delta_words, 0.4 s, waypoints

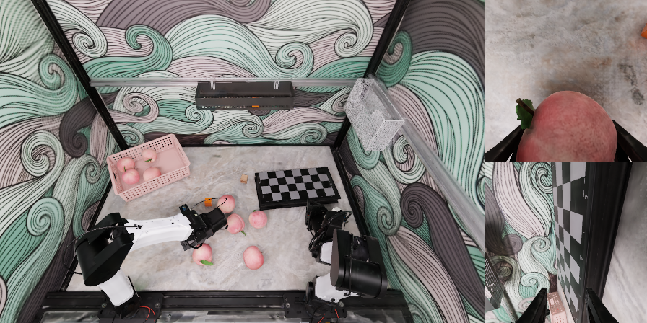R 268 819 463, -9 33 94, 3 95 -32, 37. L -188 865 360, -25 89 37, 85 1 53, 77. Camera 902, 0 76 65, 100 0 0

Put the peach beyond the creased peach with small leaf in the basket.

R up 1 ccw 1 close 1 L right 4 up 4 away 2 tipaway 0 close 12
